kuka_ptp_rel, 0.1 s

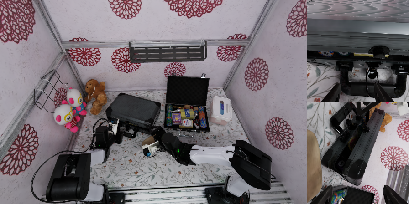R joints 57 96 46 24 20 -86, 297 49 141, 76 52 -40, 26 31 91, 76. L joints 0 86 23 30 15 10, 363 258 72, 81 -28 -51, -32 -95 0, 52. Camera -95 71 868, 65 -3 -76, -5 -100 0

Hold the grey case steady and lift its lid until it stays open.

R: GRIP(76.8)
L: PTP_REL {A1 1.73, A2 2.74, A3 1.07, A4 1.57, A5 1.69, A6 0.95}
L: GRIP(59.9)
